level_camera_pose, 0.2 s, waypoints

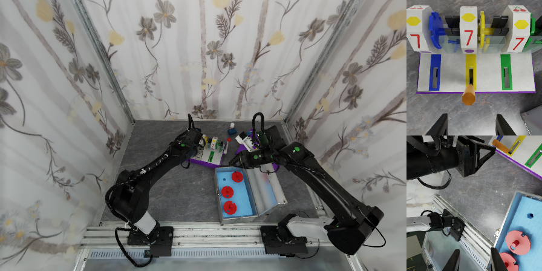R 132 604 345, -73 67 15, 67 66 34, 31. L -34 734 490, 18 82 54, 95 -1 -31, 48. Camera 901, 1 77 63, 100 -1 0
R533651336427567515567566534031 L491684373518582554595499469048

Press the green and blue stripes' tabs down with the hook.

R533651336427567515567566534032 L491684373517581557595500470048
